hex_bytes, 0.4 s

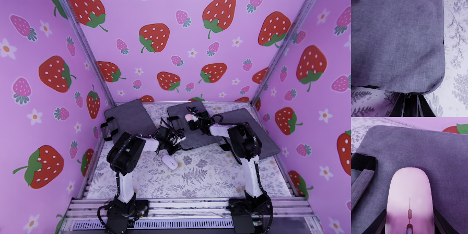R 114 834 648, -35 63 70, 90 0 44, 58. L 13 865 460, 64 73 24, 42 -7 -90, 17. Camera 879, -1 77 64, 100 1 0

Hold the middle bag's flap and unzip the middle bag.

8008008008018008007237FD80C7FF7F480F7FCD06
